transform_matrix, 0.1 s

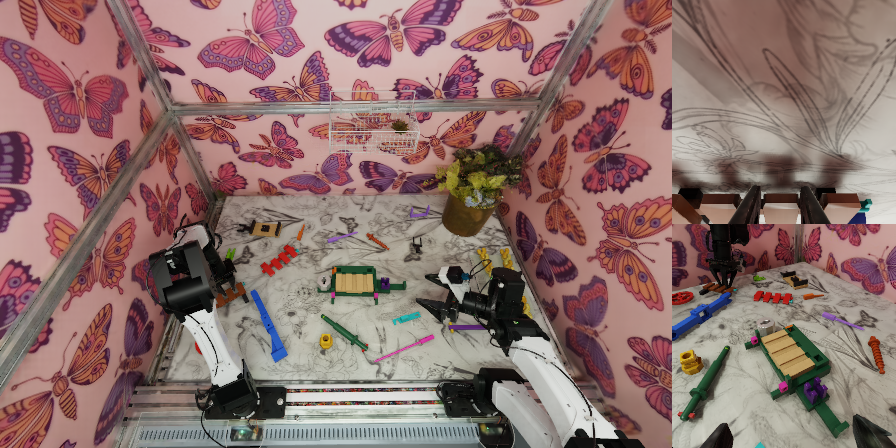R 227 -166 180, 48 83 -28, 87 -50 1, 70. L 313 420 24, -21 -14 -97, 55 -84 1, 28. Camera -120 61 885, 63 1 -78, -1 -100 -2
right matrix: 0.135 0.868 0.477 0.227 0.248 -0.496 0.832 -0.166 0.959 0.005 -0.282 0.180; gripper: 0.070
left matrix: 0.809 0.549 -0.210 0.313 0.530 -0.836 -0.144 0.420 -0.254 0.006 -0.967 0.024; gripper: 0.028

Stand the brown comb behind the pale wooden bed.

right matrix: 0.136 0.868 0.477 0.227 0.248 -0.496 0.832 -0.166 0.959 0.005 -0.282 0.180; gripper: 0.069
left matrix: 0.809 0.549 -0.209 0.313 0.530 -0.836 -0.144 0.420 -0.254 0.006 -0.967 0.024; gripper: 0.000
